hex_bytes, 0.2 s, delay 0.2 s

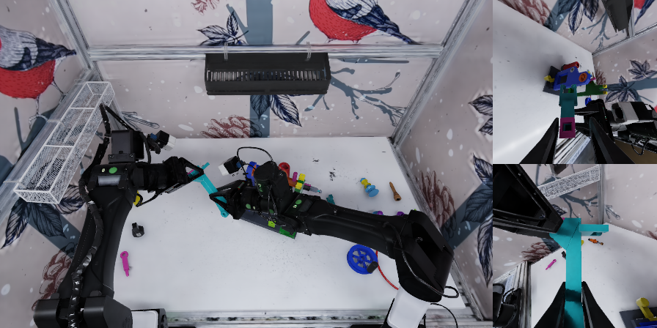R -83 633 431, -88 31 35, 44 28 86, 22. L -136 572 450, 67 56 48, 69 -71 -13, 41. Camera 876, 0 76 65, 100 0 0

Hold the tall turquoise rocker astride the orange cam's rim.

8008008007EC7F2804E047FF7F880580E8007FEE61
